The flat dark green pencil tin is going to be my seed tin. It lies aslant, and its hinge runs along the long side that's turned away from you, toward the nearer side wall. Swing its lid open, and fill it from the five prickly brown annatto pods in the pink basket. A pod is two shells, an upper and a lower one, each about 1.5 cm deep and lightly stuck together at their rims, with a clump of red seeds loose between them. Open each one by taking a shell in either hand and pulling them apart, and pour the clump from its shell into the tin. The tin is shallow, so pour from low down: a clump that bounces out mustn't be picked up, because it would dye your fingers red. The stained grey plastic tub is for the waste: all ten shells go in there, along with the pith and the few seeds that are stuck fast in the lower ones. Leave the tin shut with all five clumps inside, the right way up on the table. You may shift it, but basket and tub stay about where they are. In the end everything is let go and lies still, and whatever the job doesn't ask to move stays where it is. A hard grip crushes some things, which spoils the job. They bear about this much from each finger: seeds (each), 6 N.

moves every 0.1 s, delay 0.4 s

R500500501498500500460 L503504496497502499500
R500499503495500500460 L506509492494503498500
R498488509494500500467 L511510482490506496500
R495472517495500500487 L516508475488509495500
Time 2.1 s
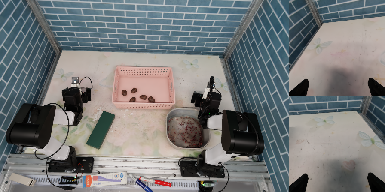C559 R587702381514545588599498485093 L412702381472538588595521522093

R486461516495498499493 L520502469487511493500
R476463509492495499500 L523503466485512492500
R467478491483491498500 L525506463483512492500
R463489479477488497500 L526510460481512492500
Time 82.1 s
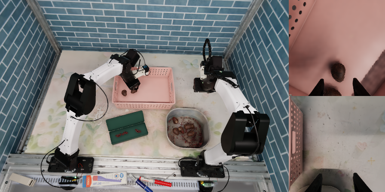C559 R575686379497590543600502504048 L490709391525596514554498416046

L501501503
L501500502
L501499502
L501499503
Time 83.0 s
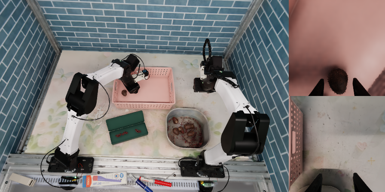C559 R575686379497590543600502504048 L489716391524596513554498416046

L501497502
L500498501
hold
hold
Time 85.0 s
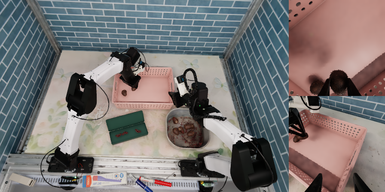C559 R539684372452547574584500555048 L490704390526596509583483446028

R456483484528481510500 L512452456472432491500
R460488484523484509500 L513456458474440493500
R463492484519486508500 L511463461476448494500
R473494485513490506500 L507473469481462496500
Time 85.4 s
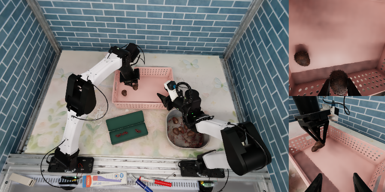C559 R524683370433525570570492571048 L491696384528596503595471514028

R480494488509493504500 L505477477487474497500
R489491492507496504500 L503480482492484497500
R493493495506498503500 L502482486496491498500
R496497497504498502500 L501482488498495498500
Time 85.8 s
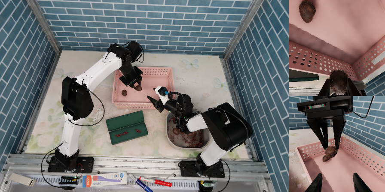C559 R512685367421511561559484579048 L495687375532595500571476567027

R496498497503498501500 L501483488499497498500
R496499497 L501484488
R497499497 L501484488
R497500497 L500487489
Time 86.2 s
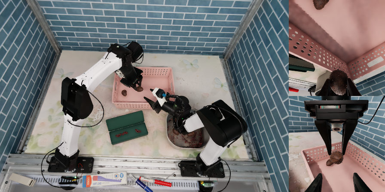C559 R509683366419506558556481580048 L496685373533594498558481579027

R498500497 L500494492
R499500498 L499502496
L499505498
L500506499
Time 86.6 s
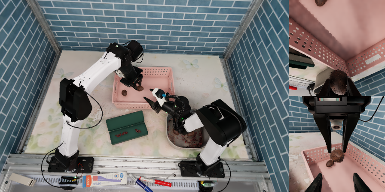C559 R508683366419504558556480580048 L497682371534594500557480580027

R500502499 L500505500
R500503499 L500504500
R500503499 L500503501
R501503500 L500503501
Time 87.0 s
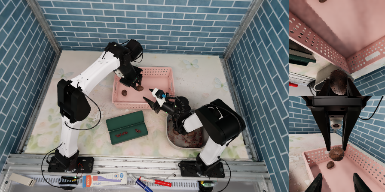C559 R508682365418503557555479581048 L497680370535594499556480580027

R501502500 L501502501
R501502500 L501502502
R501502500 L501502502
R501502500 L501501501
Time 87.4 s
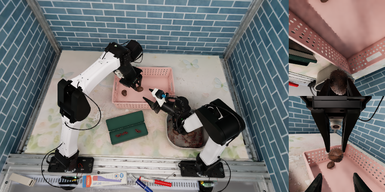C559 R507682365418503557555479581048 L496680369534594498556481580027

R501502500 L501501502
R501502500 L501502501
R501502500 L501501501
R501502500
R501502500 L501501501
R500502499 L500501501
R497502502499501500500 L500501501
R494503504498502499500 L500501501
R486501508
R478497513500501500500
R477493517
R481493517
R489494512
R493494509
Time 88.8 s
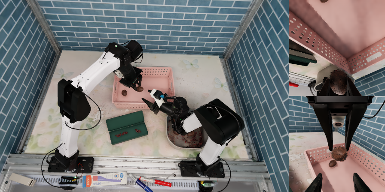C559 R505684365417505556554480582048 L496681370534594498556481580027

R495494507
R496493506
R496493506
R497493506
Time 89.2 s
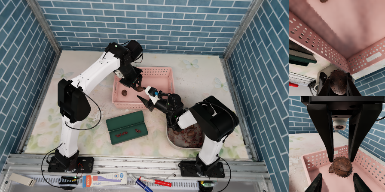C559 R500684368417505556554480582048 L496681370534594498556481580027

R497493506
R497494505
R498497502
hold
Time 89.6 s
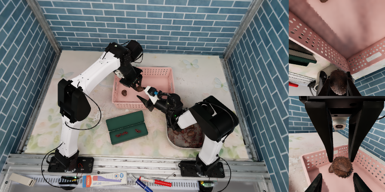C559 R500684368418506557555480581048 L496681370534594498556481580027

hold
hold
hold
R500499500500499501474
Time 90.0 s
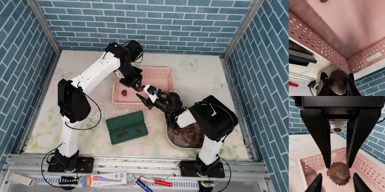C559 R499682370418504557555479581048 L496681370534594498556481580027

R500499500500499501474
R500499500500499501486
R500499499500499501494
R499499499500499500494 L499499500499501500500
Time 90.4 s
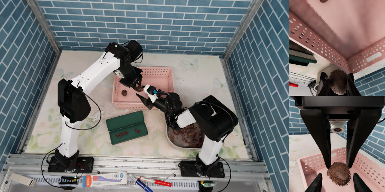C559 R499682370418504557556479580042 L496681370534594498556481580027

R499499499500499500494 L498498499
R500498499500499501504 L493493498498501501500
R500497500 L490487498
R498503492499499499500 L487480500
R497509485498498496500 L485476503500501499500
R496519469494493490500 L487479504
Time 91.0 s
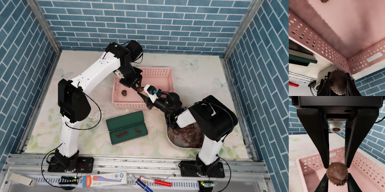C559 R499682370419504558556479580029 L496681369534594498556482580027

R495527454492489484500 L489487501499500500500
R496524443491482480500 L493495498
R496522439491477478500 L495499496
R498524436489473477500 L496499497
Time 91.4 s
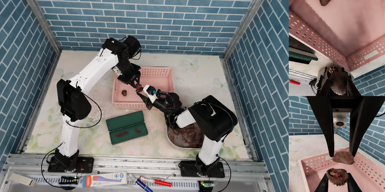C559 R498683368417505556554479582029 L494675371535594499557480580027

R499529431487470476500 L497498498
R497531430487466478500 L497498499
R496526431488463481500 L497498499
R498533441487464483500 L497498499
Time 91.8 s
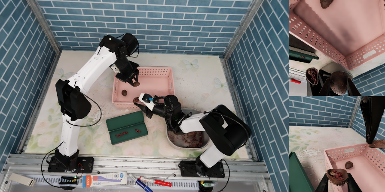C559 R494684354411520540536478591029 L493674371535594499557480580027

R501541448487466484500 L498498500
R506557462487474479500 L499499500
R510565470488481475500
R512556478494487471500
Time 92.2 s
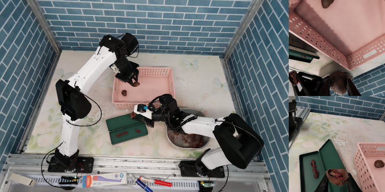C559 R491689337408539508502484599029 L492673371535594498557481580027

R513544483499492469500
R514530487503495468500
R517524489505497467500
R520520491505499466500
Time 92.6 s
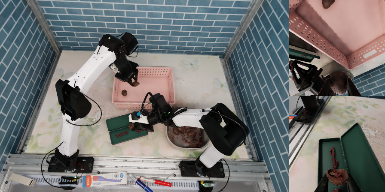C559 R489705329418555482477498597029 L492673371535594498557481580027

R522518492505500466500
R521515493505500469500
R520513493505499472500
R519511493503499478500
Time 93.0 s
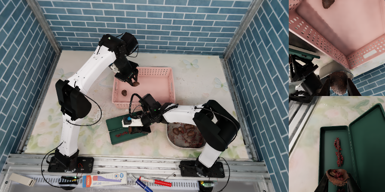C559 R487710327435573481472500596029 L492673371535594498557481580027

R517510493501499483500
R517509493500499487500
R516508493499499490500
R515507493498499492500
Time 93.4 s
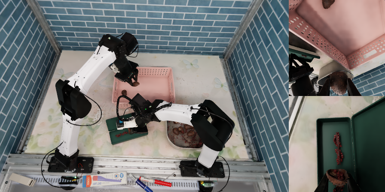C559 R486711327452587486470499596029 L492673371535594498557481580027

R513506493498499493500
R513506493498499493500
R512506493498499493500
R510505494498499494500
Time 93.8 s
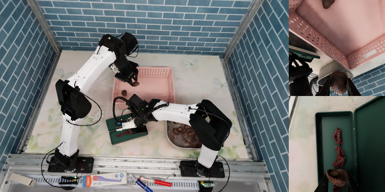C559 R487711327459590488470499595029 L492673371535594498557481580027

R507503495499499496500
R504502497
R502501499
hold
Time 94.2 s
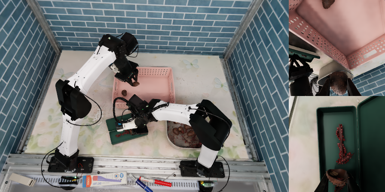C559 R489712326462592487470501596029 L492673371535594498557481580027

hold
hold
R503495498499500499500
R507491497498500498500
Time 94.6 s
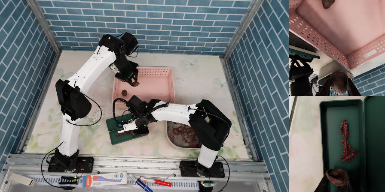C559 R490713325465593486470503595029 L492673371535594498557481580027

R515476497498506496500
R521462498498512496500
R529446501500523497500
R534439504500532497500
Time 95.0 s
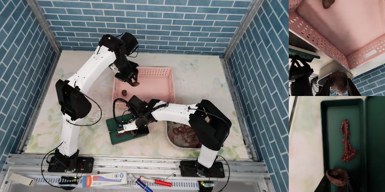C559 R491713325466593486470503595029 L492673371535594498557481580027

R546447505500541496500
R554459505499546495500
R566476502498549494500
R575491499497550493500
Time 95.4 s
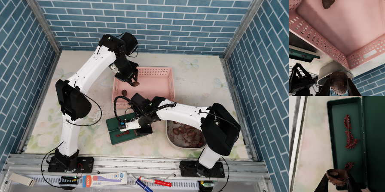C559 R496703324467594488479505598029 L492673371535594498557481580027

R580501497496551494500
R579502498497551495500
R570507501499550498500
R562512504501549500500
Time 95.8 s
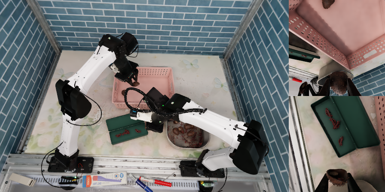C559 R511687325466594505520502598029 L492673371535594498557481580027

R549530505502541502500
R539541507503533503500
R530552505502522502500
R523554506503514502500
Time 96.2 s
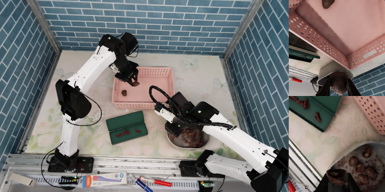C559 R535686324474595519563502578029 L492673371535594498557481580027

R516544507503509502500
R512534506503505501500
R504514508504501502520 L501500501501501500500
R502504506503499502520 L502500502503503500500
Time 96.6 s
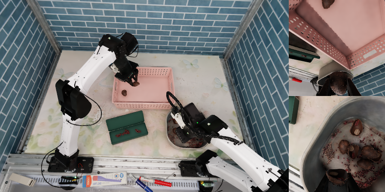C559 R549700322482595524584502555029 L492673371535594498557481580027

R503486510502499501513 L510501502509512499500
R505473512500499501500 L519501501516521499500
R506452527502502503500 L534502494525535499500
R506440539505504504500 L548496489535547498500
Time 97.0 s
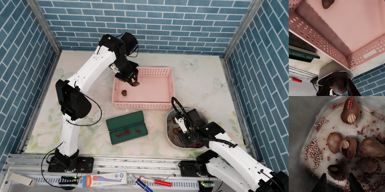C559 R554711322485596524587501549042 L492673371535594498557481580027

R511447551507509504500 L559489483542556497500
R514457557508512504500 L563483483547561495500
R520475563507515504500 L564482486550562495500
R523483570508517504500 L564484487551561495500
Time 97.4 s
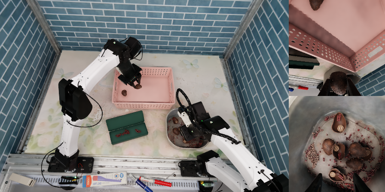C559 R556701328485595527588501547048 L497680370534594498572475564027

R525487577509519503500 L566484488553561496500
R525485581511519503500 L568482487555560495500
R523484578512519502500 L570479487557560494500
R524486571512518502500 L571477487558559493500
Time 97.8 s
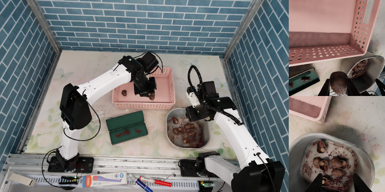C559 R563689345488594531595501533048 L515684360539592507592461500027

R519488553510514501500 L573476488560557492500
R515489540509511501500 L574480488561555491500
R510489525507508501500 L568499488556547492500
R507490517506506501500 L562516489550540493500
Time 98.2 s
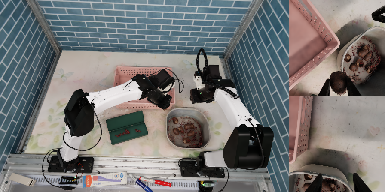C559 R570688367493593536599502516048 L533690351549586515568473432027

R506491512506505500500 L552532490537527494500
R506492510505504500500 L547536491528518494500
R505493510505504500500 L543528493519510492500
R505493510505504500500 L540520493513505492500
